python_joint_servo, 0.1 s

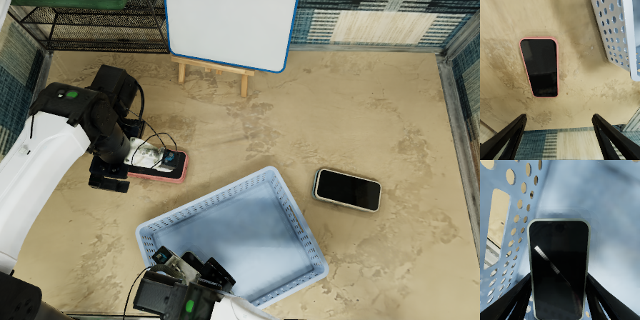R joints 77 113 81 -50 5 27, 108 79 46, 10 11 -99, 76 -65 0, 74. L joints -13 107 95 -77 -5 84, 350 240 134, 1 9 -100, -99 12 0, 93. Camera 150 -4 756, 32 1 -95, 3 -100 -1
right.servo_j([1.340, 1.980, 1.420, -0.870, 0.088, 0.464])
right.gripper.move(0.074)
left.servo_j([-0.235, 1.876, 1.660, -1.345, -0.088, 1.465])
left.gripper.move(0.093)

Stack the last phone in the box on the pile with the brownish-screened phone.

right.servo_j([1.336, 1.927, 1.450, -0.889, 0.107, 0.459])
right.gripper.move(0.063)
left.gripper.move(0.094)
